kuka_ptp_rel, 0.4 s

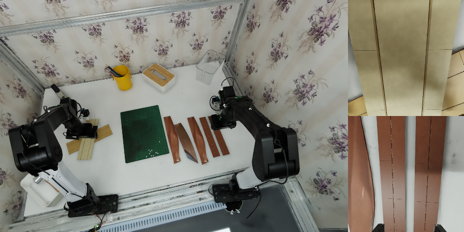R joints 3 90 58 -51 -6 -5, 289 -268 84, 14 11 -98, 15 -98 -9, 41. L joints 13 109 68 -50 0 17, 320 377 25, -1 1 -100, -7 -100 0, 87. Camera -96 -36 877, 50 -3 -86, -9 -100 -1

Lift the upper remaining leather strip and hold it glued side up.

R: PTP_REL {A1 0.56, A2 0.77, A3 -1.72, A4 4.85, A5 -15.52, A6 6.20}
R: GRIP(36.3)
L: PTP_REL {A1 0.04, A2 0.39, A3 -0.52, A4 0.87, A5 0.00, A6 0.03}
L: GRIP(88.2)
